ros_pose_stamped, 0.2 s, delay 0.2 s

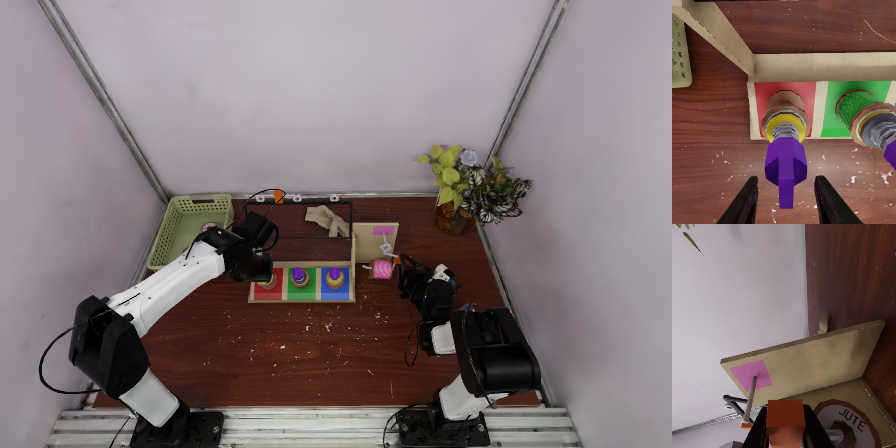R 378 -248 137, 96 26 -14, -18 14 -97, 20. L 332 141 156, 33 0 -94, -1 -100 -1, 40. Camera -112 -68 900, 63 0 -77, -1 -100 -1
right_pose: {position: {x: 0.3784, y: -0.2480, z: 0.1370}, orientation: {x: -0.554, y: 0.513, z: -0.347, w: 0.556}}
right_gripper: {position: 0.0197}
left_pose: {position: {x: 0.3324, y: 0.1414, z: 0.1563}, orientation: {x: -0.986, y: 0.006, z: -0.169, w: 0.003}}
left_gripper: {position: 0.0405}

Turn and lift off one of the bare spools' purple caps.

right_pose: {position: {x: 0.3907, y: -0.2485, z: 0.1298}, orientation: {x: -0.550, y: 0.526, z: -0.333, w: 0.557}}
right_gripper: {position: 0.0000}
left_pose: {position: {x: 0.3331, y: 0.1411, z: 0.1574}, orientation: {x: -0.985, y: 0.006, z: -0.170, w: 0.002}}
left_gripper: {position: 0.0401}
